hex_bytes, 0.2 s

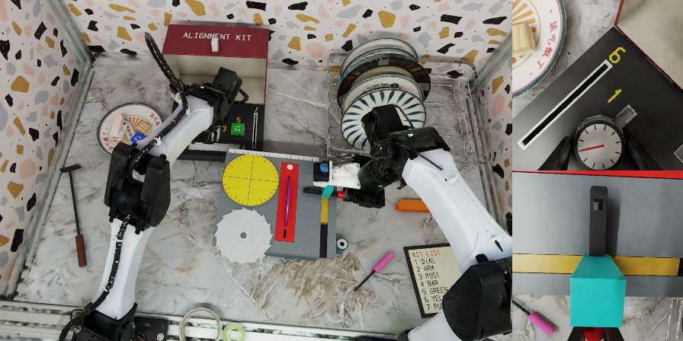R 210 751 301, -26 96 2, 11 0 99, 15. L -151 841 533, -37 85 36, 72 2 69, 51. Camera 887, 1 90 43, 100 -1 0

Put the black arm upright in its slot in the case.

72B7DD7C382277E7C4FFF8337D870B8017F2846759
